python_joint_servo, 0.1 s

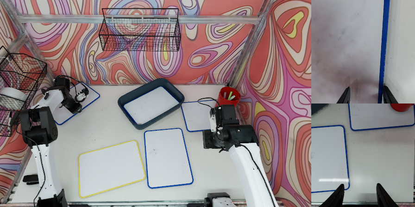R joints 2 60 65 -71 2 1, 226 -302 205, 41 -1 -91, 0 -100 1, 50. L joints 9 138 114 -45 1 51, 541 391 20, 34 4 -94, -62 -74 -26, 47. Camera -120 -74 868, 63 0 -77, -1 -100 0
right.servo_j([0.036, 1.053, 1.130, -1.234, 0.027, 0.020])
right.gripper.move(0.050)
left.servo_j([0.152, 2.414, 1.994, -0.785, 0.015, 0.894])
left.gripper.move(0.047)

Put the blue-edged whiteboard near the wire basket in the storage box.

right.gripper.move(0.051)
left.servo_j([0.147, 2.312, 1.805, -0.510, -0.110, 0.911])
left.gripper.move(0.042)
